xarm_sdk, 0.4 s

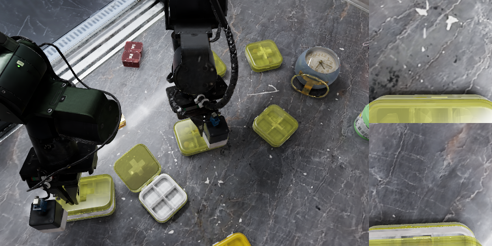R 260 -250 50, 34 -33 -88, -66 -75 2, 5. L 333 -4 37, 37 -21 -90, -52 -86 -2, 3. Camera 484 -221 569, -31 34 -89, 74 67 0
right.set_servo_cartesian([259.9, -249.7, 50.5, 178.5, -28.0, -40.9])
right.set_gripper_position(42)
left.set_servo_cartesian([333.1, -4.3, 37.3, -178.9, -25.3, -31.7])
left.set_gripper_position(32)

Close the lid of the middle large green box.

right.set_servo_cartesian([269.8, -245.0, 40.2, 179.8, -26.9, -39.3])
right.set_gripper_position(40)
left.set_servo_cartesian([342.4, -12.3, 25.3, -179.9, -27.1, -32.2])
left.set_gripper_position(29)
